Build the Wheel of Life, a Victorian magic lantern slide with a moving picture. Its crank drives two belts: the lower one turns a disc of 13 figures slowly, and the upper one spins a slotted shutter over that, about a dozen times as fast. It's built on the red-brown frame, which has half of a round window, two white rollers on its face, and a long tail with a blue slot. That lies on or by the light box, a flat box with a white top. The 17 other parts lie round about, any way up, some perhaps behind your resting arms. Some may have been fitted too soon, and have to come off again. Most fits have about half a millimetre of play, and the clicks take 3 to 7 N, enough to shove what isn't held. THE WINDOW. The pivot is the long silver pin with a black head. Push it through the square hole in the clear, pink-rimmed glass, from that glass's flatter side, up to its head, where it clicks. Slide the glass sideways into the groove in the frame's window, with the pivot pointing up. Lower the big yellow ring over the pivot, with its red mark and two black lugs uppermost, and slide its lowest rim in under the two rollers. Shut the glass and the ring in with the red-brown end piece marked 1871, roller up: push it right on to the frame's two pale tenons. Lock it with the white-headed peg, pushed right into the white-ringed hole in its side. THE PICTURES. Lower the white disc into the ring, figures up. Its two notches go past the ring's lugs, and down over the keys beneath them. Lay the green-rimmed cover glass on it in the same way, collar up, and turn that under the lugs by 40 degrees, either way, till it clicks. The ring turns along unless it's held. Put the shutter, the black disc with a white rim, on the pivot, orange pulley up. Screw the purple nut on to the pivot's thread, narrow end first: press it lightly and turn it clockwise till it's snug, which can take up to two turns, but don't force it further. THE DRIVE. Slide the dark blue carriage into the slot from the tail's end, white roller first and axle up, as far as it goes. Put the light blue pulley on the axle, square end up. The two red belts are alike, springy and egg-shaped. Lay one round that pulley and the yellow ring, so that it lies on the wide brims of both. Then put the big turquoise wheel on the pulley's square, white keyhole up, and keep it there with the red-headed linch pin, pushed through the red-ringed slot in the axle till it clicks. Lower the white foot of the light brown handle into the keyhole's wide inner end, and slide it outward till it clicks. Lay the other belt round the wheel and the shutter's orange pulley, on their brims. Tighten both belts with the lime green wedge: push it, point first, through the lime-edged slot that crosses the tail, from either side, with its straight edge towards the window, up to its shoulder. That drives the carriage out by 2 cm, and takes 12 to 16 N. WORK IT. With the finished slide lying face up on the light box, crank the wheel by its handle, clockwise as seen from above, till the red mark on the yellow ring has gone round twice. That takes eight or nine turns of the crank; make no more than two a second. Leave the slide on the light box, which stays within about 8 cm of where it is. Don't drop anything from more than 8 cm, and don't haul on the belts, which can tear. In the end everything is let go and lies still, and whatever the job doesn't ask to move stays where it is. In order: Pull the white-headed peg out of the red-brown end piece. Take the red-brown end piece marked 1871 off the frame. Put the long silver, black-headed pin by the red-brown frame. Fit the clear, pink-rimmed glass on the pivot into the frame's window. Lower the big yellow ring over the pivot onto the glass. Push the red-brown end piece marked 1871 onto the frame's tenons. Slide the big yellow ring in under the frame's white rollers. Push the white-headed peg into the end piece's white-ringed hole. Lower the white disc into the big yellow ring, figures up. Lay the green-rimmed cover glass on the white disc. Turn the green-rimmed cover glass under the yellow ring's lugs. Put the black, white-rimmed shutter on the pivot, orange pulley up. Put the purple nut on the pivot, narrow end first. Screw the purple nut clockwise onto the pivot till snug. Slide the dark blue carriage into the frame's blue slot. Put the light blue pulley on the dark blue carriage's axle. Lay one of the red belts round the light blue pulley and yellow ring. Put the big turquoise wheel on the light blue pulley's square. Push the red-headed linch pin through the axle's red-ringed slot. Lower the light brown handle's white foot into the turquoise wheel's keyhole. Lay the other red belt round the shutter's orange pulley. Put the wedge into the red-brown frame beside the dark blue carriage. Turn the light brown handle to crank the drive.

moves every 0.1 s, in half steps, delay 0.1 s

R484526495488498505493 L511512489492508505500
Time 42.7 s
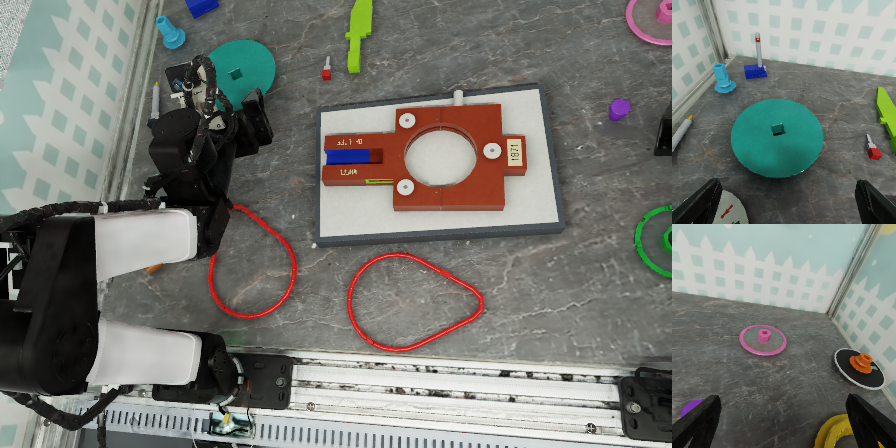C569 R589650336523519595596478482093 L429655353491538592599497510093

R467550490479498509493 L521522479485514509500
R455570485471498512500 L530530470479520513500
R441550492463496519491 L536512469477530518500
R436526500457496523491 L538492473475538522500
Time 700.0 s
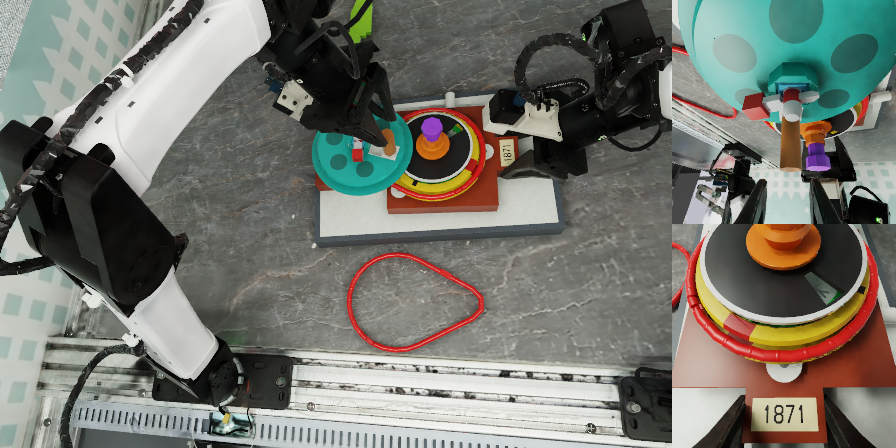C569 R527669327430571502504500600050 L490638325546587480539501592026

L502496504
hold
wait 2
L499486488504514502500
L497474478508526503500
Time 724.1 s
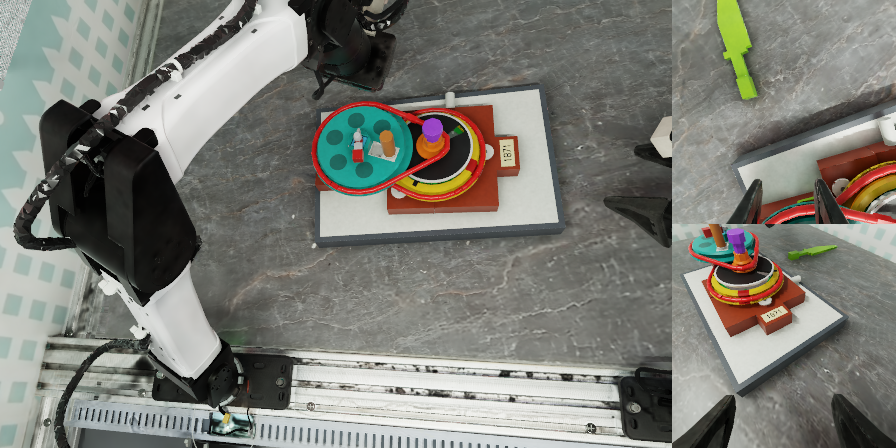C569 R558653311428548550558501582071 L481651357506592538593508465033

R502496502 L480512561531472486500
R502496502 L482516561529474486500
L480526558525474488500
L483522549521480491500
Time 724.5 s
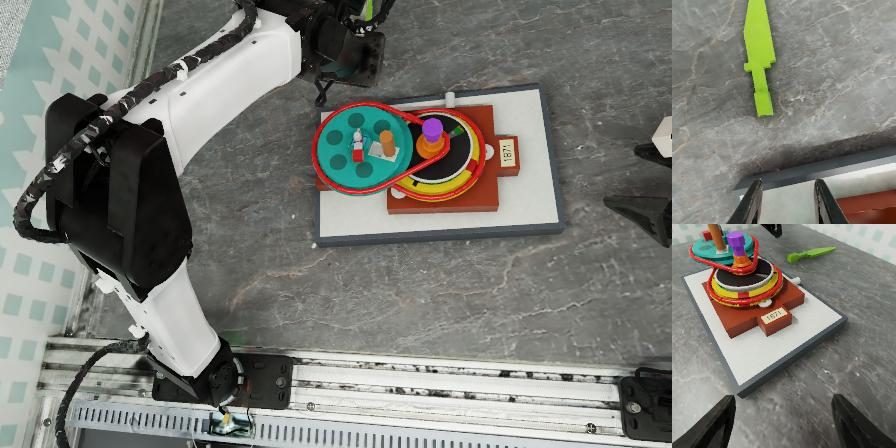C569 R558653311428547551558501581071 L478656363506589546597505477033

L487524543520482493500
L489522539518484495500
L488520537516484495500
L486518535516486495500
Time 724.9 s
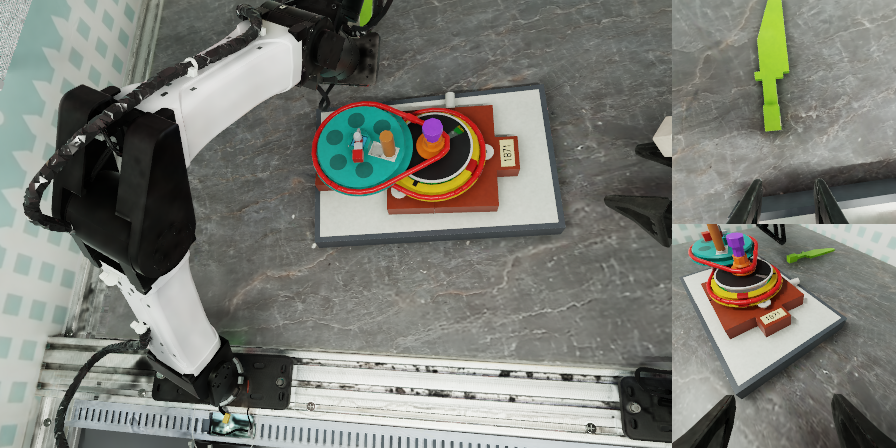C569 R558653311428547551558501581071 L477661367505586550599504483033

L486514529514488497500
L486512525514488497500
L488510525512488497500
L488512523512488497500
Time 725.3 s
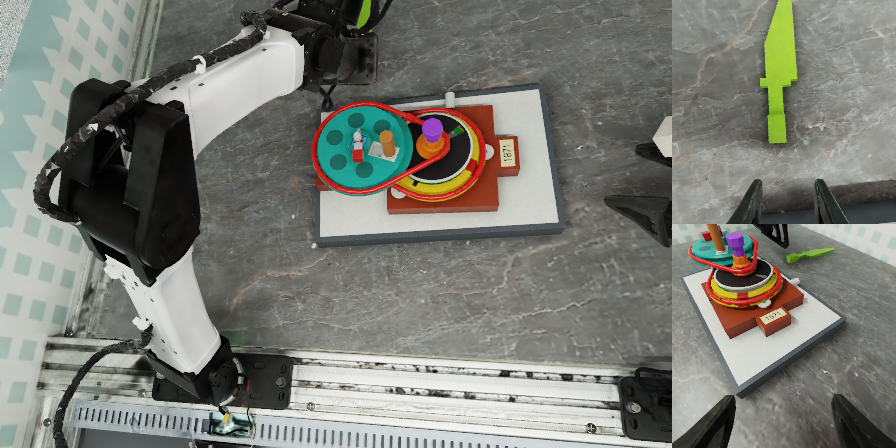C569 R558653311428547551558501581071 L476663370505585552599502487033

L488514523512490497500
L487510519510492499500
L489504515510494499500
L491498515510494499500
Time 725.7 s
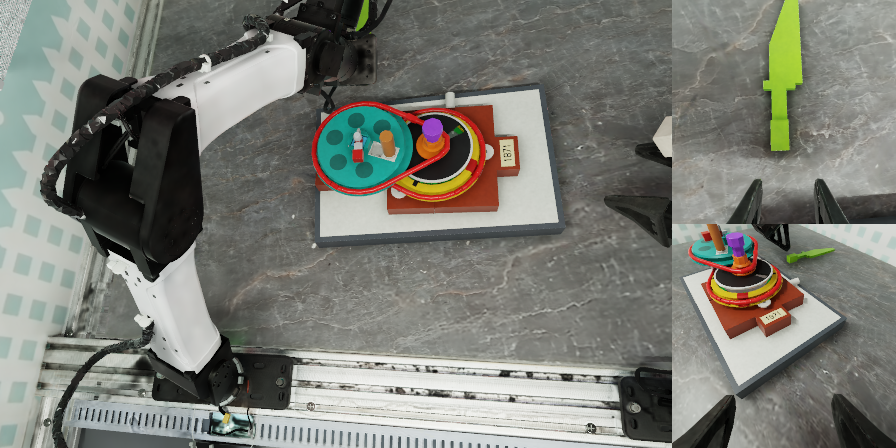C569 R558653311428547551558501581071 L475665371505584553599501489033

L493498513510494499500
L493498511508494501500
L491498511508494501500
L493498509506496502500
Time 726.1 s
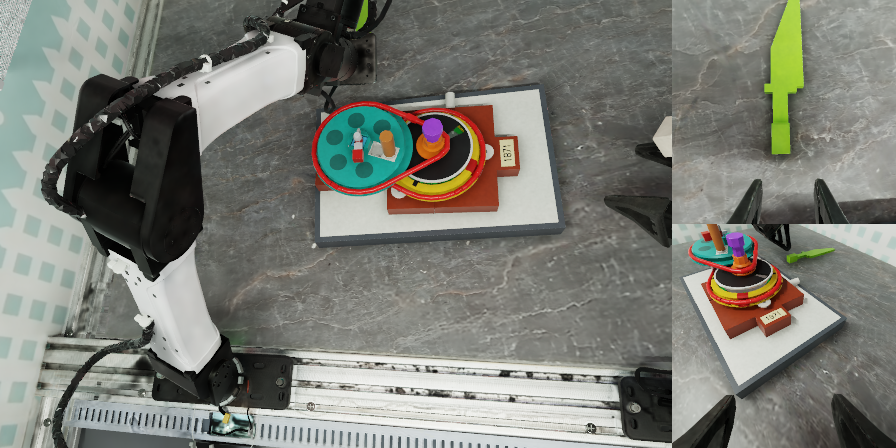C569 R558653311428547551558501581071 L475665372504583555600502491033

L494498506
L496496504
L498496502
hold
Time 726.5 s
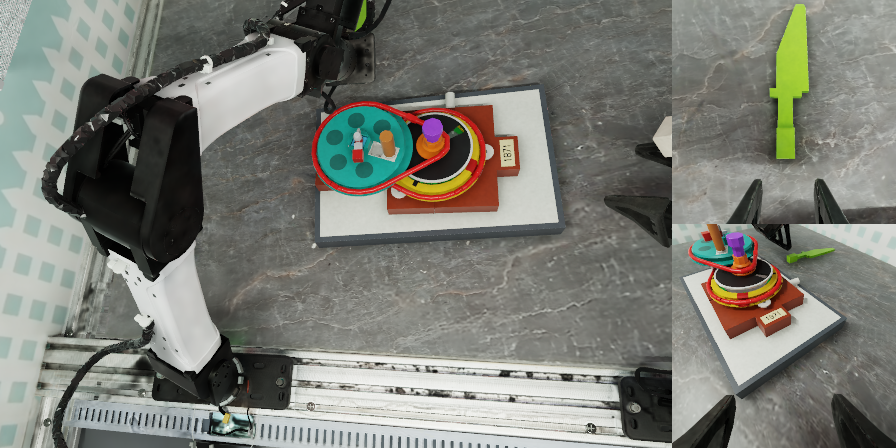C569 R558653311428547551558501581071 L474665372503582557600502492033

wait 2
L501516512
L501532522
L502542530
L504538530
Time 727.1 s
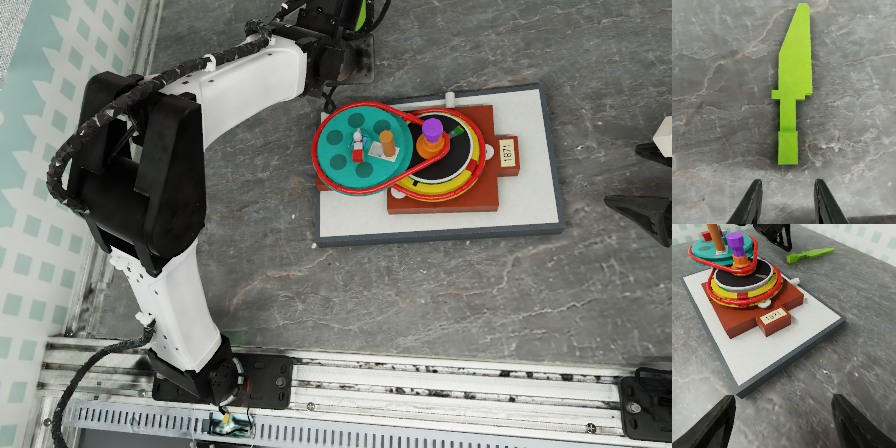C569 R558653311428547551558501581071 L473670374501583556600503493033

L510518531
L514500535508502495500
L517492537508504495500
L516498533508504495500
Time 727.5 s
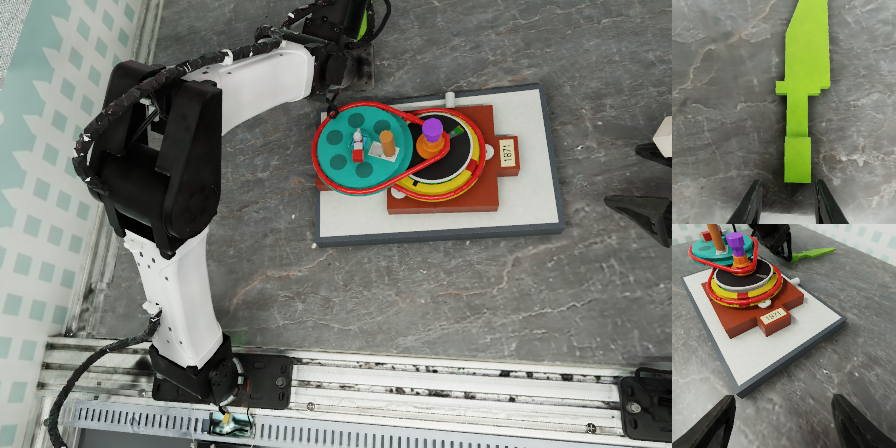C569 R558653311428547551558501581071 L473675376501583555600503494033

L514502529504504498500
L514504525
L514504525
L512498523504504498500
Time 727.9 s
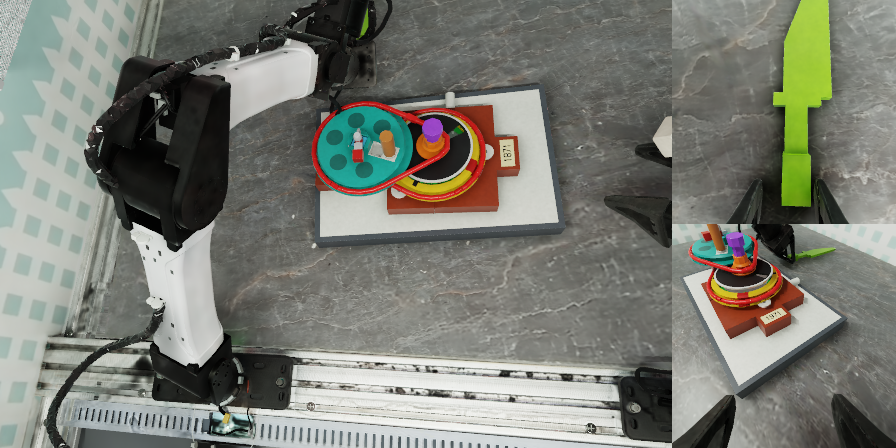C569 R558653311428547551558501581071 L473677378500583555600503495033

L511494519504504498500
L511494515
L511494513
L511494513
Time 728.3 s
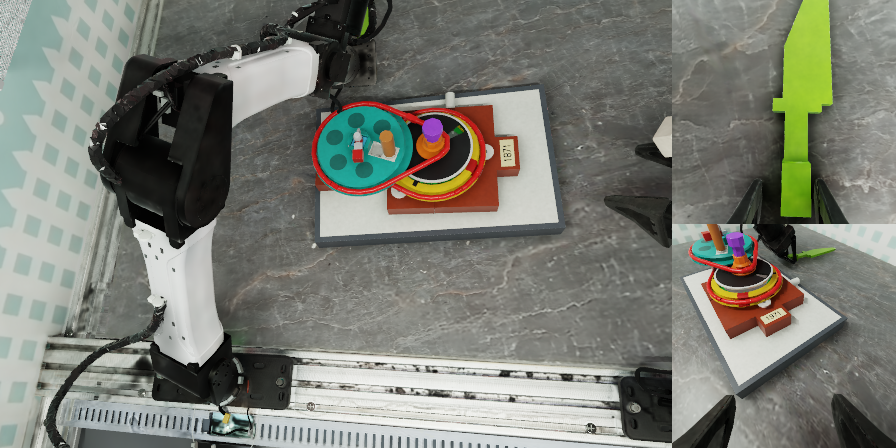C569 R558653311428547551558501581071 L473677379501583556600503495033

L511494509
L506496504
L506498502
L504500500
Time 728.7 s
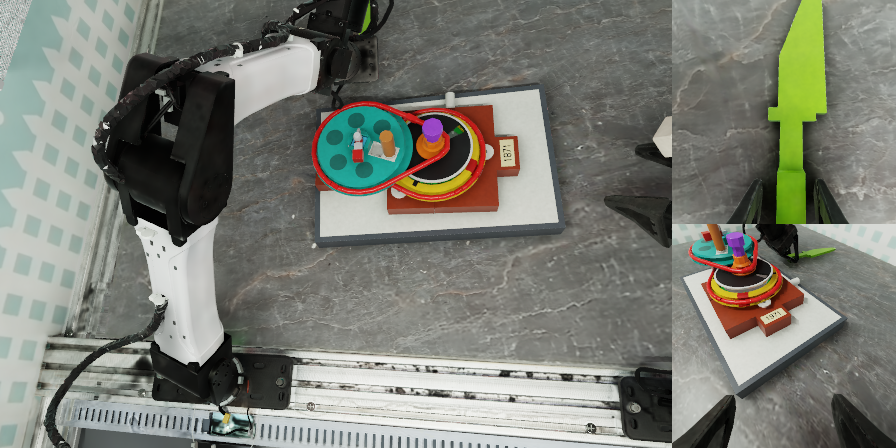C569 R558653311428547551558501581071 L474676380501582557600503494033

hold
hold
hold
hold
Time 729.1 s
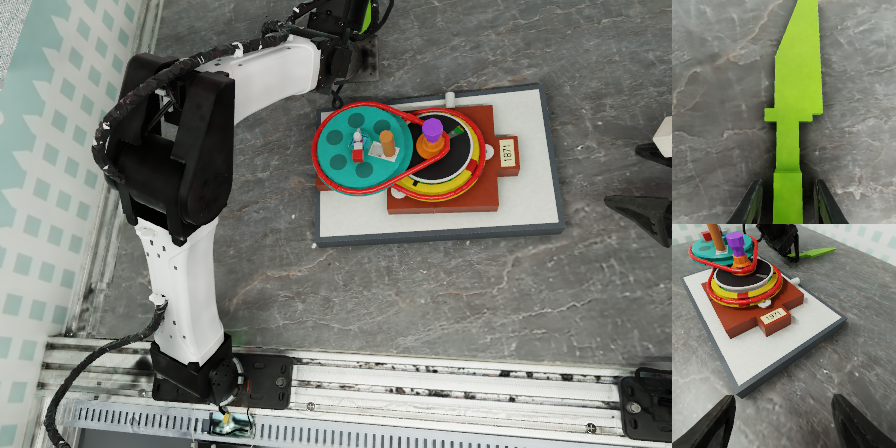C569 R558653311428547551558501581071 L475676380502582557600502493033

L500500500500500500467
L500500500500500500467
L500500500500500500483
L500500500500500500483
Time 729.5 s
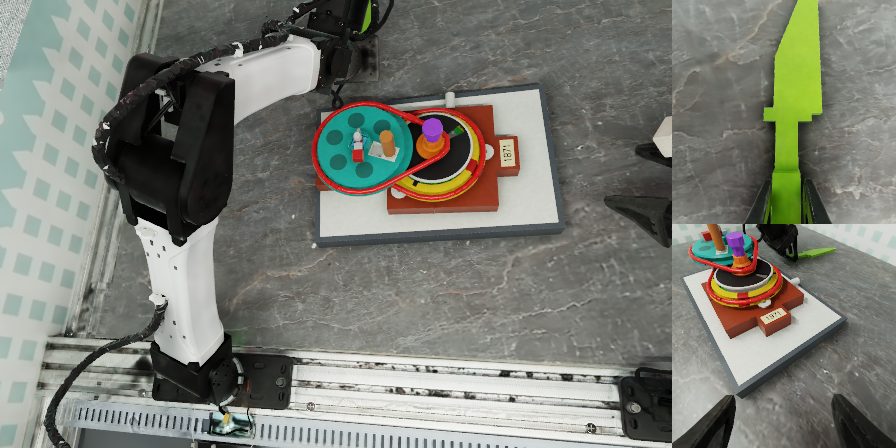C569 R558653311428547551558501581071 L475676380502582557600502493017

L500500500500500500483
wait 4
R483510509499486490500 L493478490496496500490
R463522519497472482500 L485458479492490501490
R454522529495464478500 L467448458492480499490
R454514537499464478500 L450440437492472497490
R464506535501470480500 L443436430494468496490
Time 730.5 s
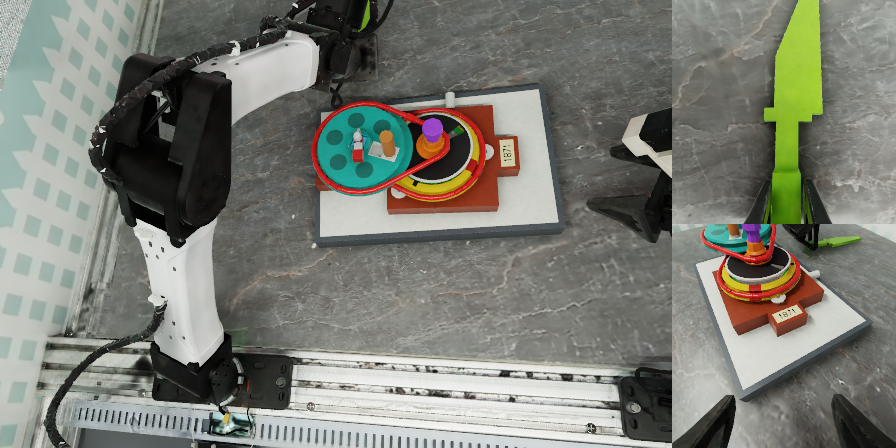C569 R551656314424554537544501590071 L473674377501585553600501497017

R466508530501474482500 L437440424496466498490
R466510528499474482500 L435448422496464500490
R464512529499474482500 L430460413494464500490
R475508522499480486500 L443470432496470502490
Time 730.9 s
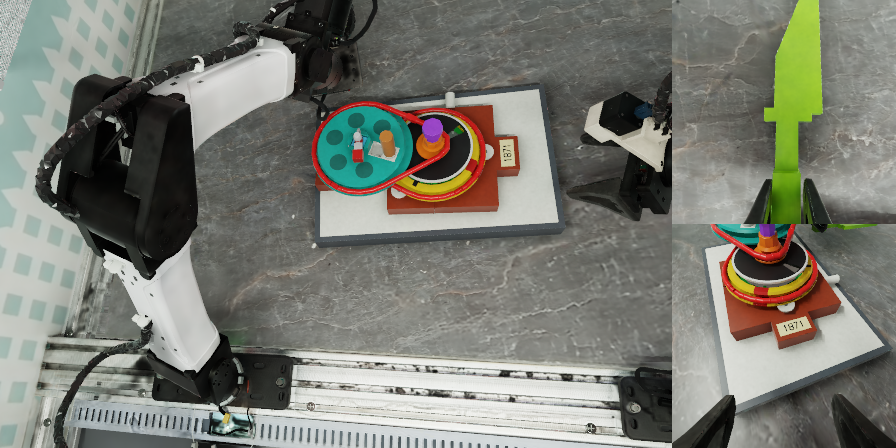C569 R545658318424559525531499595071 L466668367495586550599499510017

R475508522499480486500 L447470429496470502490
R471510522497480486500 L449470423496470502490
R462512529497474484500 L445470405494468504490
R471510520497480488500 L455470425496472504490
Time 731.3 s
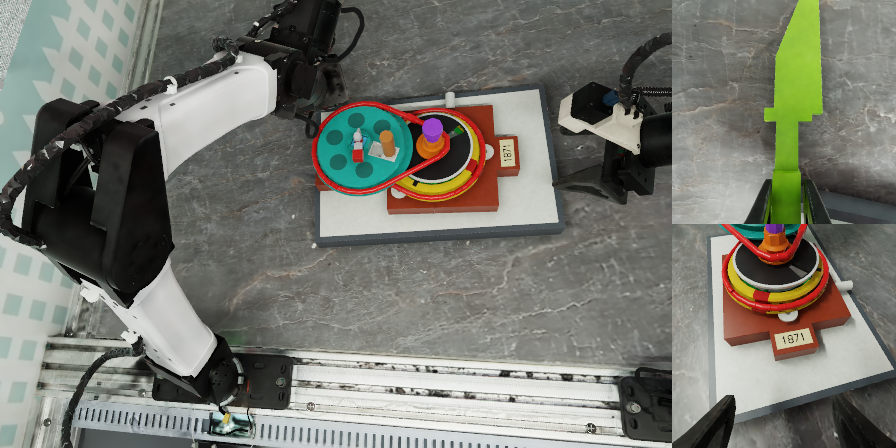C569 R541659322424563516520499598071 L459665357490588546598499522017

R473510520497480486500 L459472423498472504490
R469512520497478486500 L462478414496474506490
R460514527497474484500 L459482393494472506490
R471514518497480486500 L466480416497478508490
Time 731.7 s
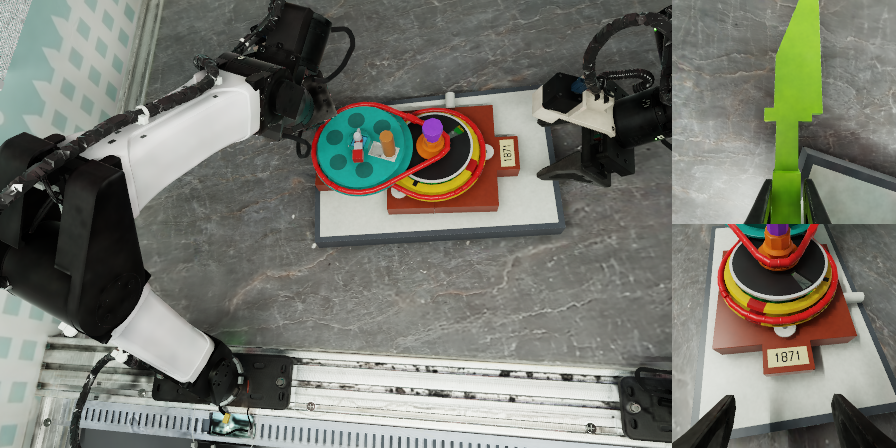C569 R536660326426567508509498600071 L456663347486589543595499532017

R486510505497488490500 L468480416497478508490
R500508496497494492500 L470486410497478510490
R500504498498498494500 L468490390495478510490
L468486382497480512490
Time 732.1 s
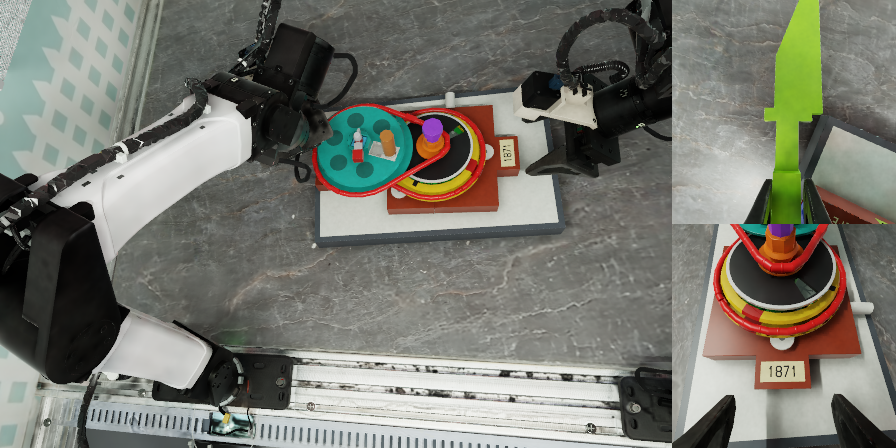C569 R534661327428569504505499600071 L455660336483589541592500539017

L470486384499482512490
L468490386499482514490
L470492388501488514490
R498504498 L472494390501494516490
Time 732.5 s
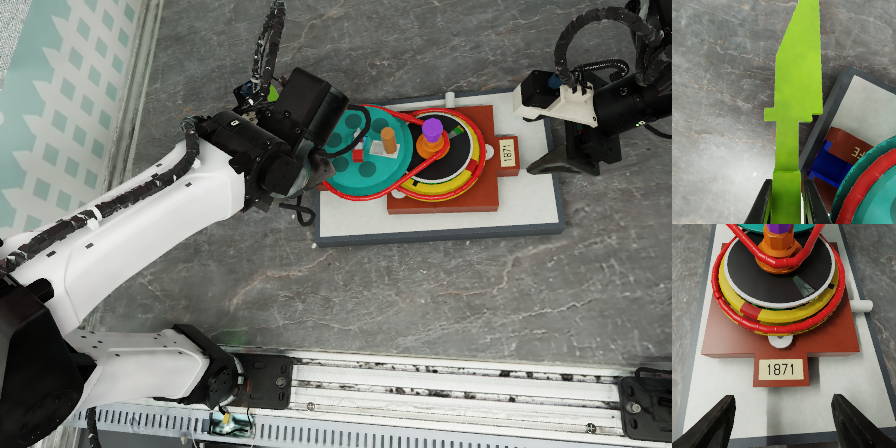C569 R534661327429570504505499600071 L456658321481589541591500542017

R498504498 L473494396503496516490
L479496401505504516490
L483500403509510515490
L486502407509512515490
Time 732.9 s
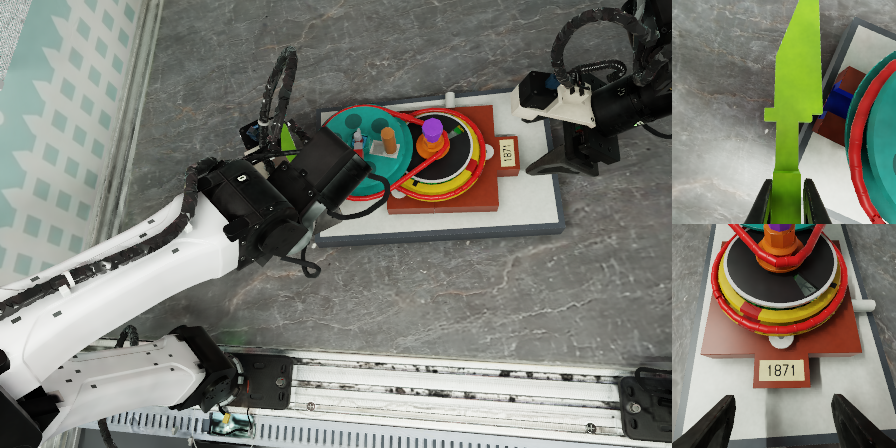C569 R534661327429571504504499600071 L460657306484588544594500534017

L492502412511516513490
L497504420513518513490
L491506432515516513490
L496508440515516513490
